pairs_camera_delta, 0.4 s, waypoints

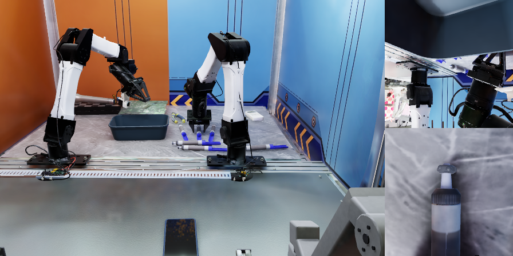R 29 7 1373, 0 74 67, 100 0 0, 41. L -196 -124 1304, 70 71 -9, 42 -30 86, 24. Camera 491, 0 -94 -34

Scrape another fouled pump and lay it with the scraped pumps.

R: rotation rx=+0.0 ry=+0.2 rz=+0.0 grip=-41 | L: grip=-24
